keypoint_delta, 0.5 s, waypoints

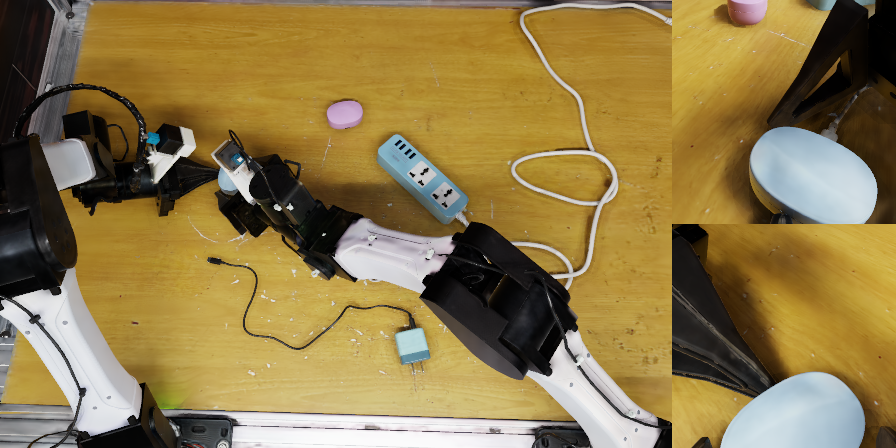R -159 778 342, -65 47 60, 68 -2 74, 75. L -203 779 354, 89 38 26, 31 -8 -95, 0. Camera 793, -1 95 33, 100 1 0

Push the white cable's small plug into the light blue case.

R520501536485500421438502463 L504488473473503570462500565
